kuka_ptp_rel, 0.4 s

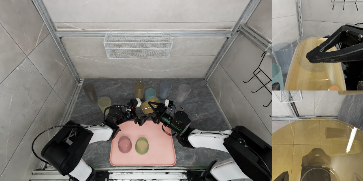R joints 38 90 28 61 -9 90, 323 -16 206, 68 74 -2, -2 -1 -100, 76. L joints -31 95 32 61 37 1, 315 7 208, 40 -92 -2, -92 -40 1, 92. Camera -46 64 800, 64 0 -77, 0 -100 0

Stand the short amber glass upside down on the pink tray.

R: PTP_REL {A1 0.02, A2 -0.06, A3 -0.24, A4 0.24, A5 -0.01, A6 0.17}
R: GRIP(34.9)
L: PTP_REL {A1 -1.37, A2 1.89, A3 2.08, A4 0.15, A5 -1.47, A6 -0.08}
